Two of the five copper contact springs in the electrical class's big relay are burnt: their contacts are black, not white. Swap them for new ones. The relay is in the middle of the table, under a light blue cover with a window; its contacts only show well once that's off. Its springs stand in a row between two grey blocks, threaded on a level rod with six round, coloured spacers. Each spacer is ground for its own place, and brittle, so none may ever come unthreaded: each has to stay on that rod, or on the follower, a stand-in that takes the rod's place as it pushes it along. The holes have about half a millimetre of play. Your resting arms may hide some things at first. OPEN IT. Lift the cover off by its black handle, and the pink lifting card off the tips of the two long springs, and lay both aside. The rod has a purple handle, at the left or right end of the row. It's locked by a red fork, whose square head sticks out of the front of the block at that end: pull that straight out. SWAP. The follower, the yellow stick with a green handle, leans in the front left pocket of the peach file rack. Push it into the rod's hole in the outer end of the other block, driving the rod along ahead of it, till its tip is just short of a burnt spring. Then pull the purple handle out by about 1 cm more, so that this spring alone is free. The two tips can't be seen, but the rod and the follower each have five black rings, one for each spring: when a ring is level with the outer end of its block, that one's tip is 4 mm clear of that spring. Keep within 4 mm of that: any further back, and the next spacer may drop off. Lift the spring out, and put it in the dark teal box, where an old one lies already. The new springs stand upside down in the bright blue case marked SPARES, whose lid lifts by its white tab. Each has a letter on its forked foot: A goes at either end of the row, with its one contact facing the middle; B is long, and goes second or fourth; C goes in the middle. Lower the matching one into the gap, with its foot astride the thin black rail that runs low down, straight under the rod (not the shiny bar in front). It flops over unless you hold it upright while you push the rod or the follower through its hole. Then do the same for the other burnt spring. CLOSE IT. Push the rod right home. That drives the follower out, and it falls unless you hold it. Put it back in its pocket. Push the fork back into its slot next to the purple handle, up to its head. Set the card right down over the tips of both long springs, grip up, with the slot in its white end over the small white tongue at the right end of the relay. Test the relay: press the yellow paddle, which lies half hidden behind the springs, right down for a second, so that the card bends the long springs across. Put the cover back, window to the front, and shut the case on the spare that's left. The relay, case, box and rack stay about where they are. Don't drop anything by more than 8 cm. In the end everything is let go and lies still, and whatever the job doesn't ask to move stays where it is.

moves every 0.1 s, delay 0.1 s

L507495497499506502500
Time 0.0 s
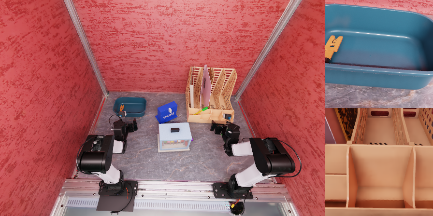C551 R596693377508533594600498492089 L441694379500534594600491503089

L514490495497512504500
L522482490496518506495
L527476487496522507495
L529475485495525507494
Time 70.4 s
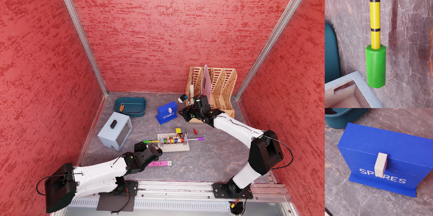C551 R526671380446562557573501568010 L468697334494563578503578437040

hold
hold
R501502499
R501503499
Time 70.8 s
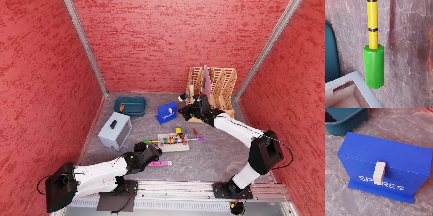C551 R525669380445560558573500568010 L468698334494563578502578437040

R501503499
R501503499
R501503499
R501502499
R501502499
R501502499
R501502499
R501502499
R501502499
R501502499
R501502499
R501502499
R501502499
R499516503499497501500 L506506508
R497530507499494502500 L512513516499501501500
R494540512500492502500 L514516522
R491541516502491503500 L514517523
R488533519504491505500 L511509523502502497494
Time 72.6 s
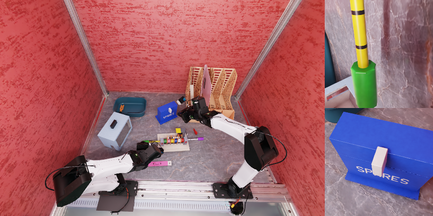C551 R525681382445564554571502571010 L470703337490565576501576435040

R485526520506491507500 L508505523504501495494
R484519523508492507500 L506502516503501496500
R484513523508493507500 L505500509502502498500
R486504519507494506500 L505498504501503499500
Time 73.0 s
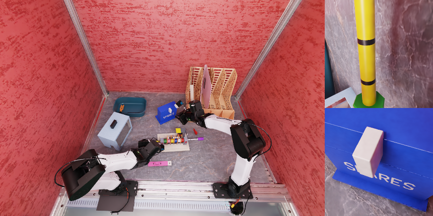C551 R523694387440562551566502575010 L471705343491564577504577436035

R483496515507496506500 L503499502
R481489512507497506500
R480489510506498505500
R482492508504499504500
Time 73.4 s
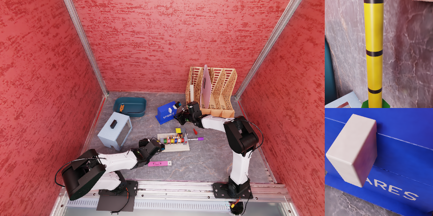C551 R521699390438560551564501576010 L472705344493563577504578437035

R482493506503499504500
R485493506503500503500
R486493506503501503500
R486494506503501503500
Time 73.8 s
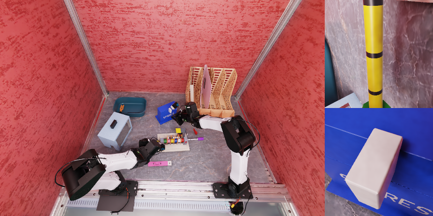C551 R517700390437560550563501578010 L472705344493563577503577437035

R486494506502501504500
R488493507502501504500
R491492507502501504500
R493490507502501503500
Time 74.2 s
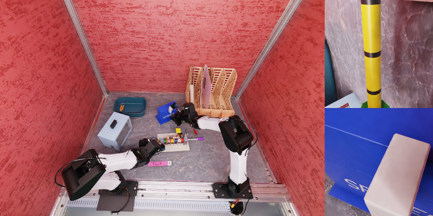C551 R515701390437560550563501578010 L472705344493563577503577437035

R493489507502501503500
R493490506502501503500
R494492505502500503500
R495494503
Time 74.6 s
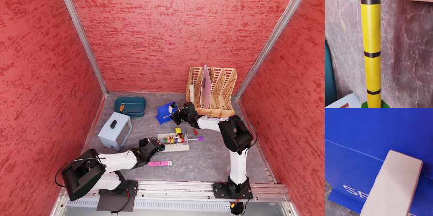C551 R514700391437558551563500578010 L472705344493563577503577437035

R497496503
R498496502
R498497501
hold
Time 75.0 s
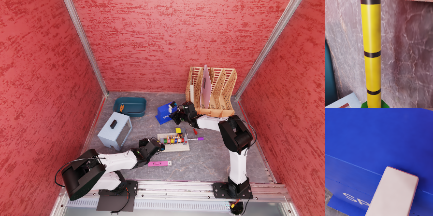C551 R513699392436557552563500577010 L472705344493563577503577437035

hold
hold
L500500500501500500480
L500500500501500500480
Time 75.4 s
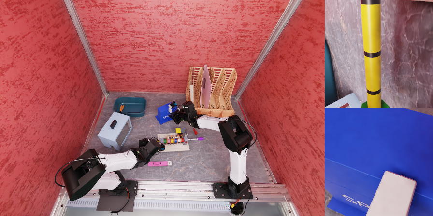C551 R513699392436557552563500577010 L472705344493563577503577437031

L500500500501500499490
hold
hold
hold
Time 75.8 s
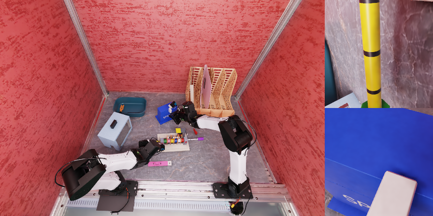C551 R513699392436557552563500577010 L472705344493563577503578437019

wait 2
L502497500
L504495501501499500500
L506493501
L506490502
L506491502
L509492503
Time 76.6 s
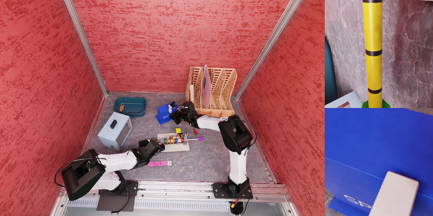C551 R513699392436556552563501578010 L472705343493563577503578437019

L512492504502499500500
L513492505
L515492505
L518492505
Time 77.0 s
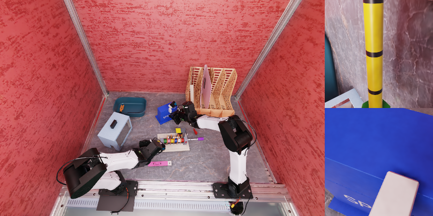C551 R513699392436556552563501578010 L472704343490562577504578438019

L520492505502502498500
L523492506501502497500
L526492506501503496500
L527492505501504496500
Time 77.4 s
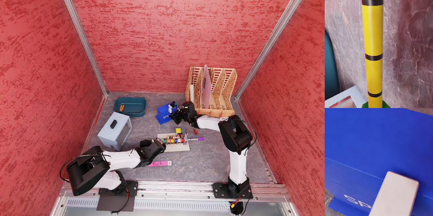C551 R513699392436556552563501578010 L472704344486562578503579438019

L529492505501504495500
L531492506501505494500
L532491506501505494500
L531492505501505494500
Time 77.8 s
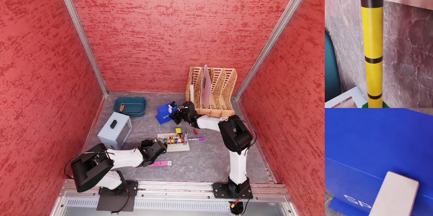C551 R513699392436556552563501578010 L474704344485561578502579438019

L531492505501505494500
L530492505501504494500
L531492505501504494500
L530492505501504494500
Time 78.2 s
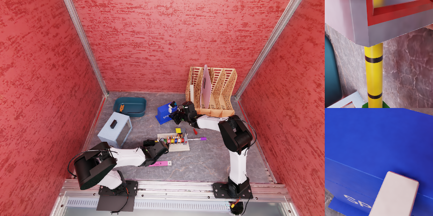C551 R513699392436556552563501578010 L477705344485561578502579438019

L531492505501505494500
L532494505500505493500
L533496505500506493500
L532499504499506493500
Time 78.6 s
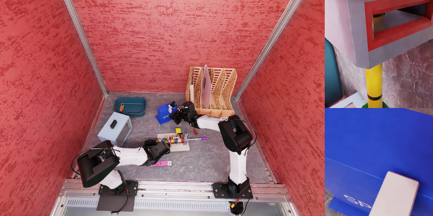C551 R513699392436556552563501578010 L479705344485561578502579438019

L526499503499505494500
L523498503499505494500
L522498503499505494500
L522498503499505494500
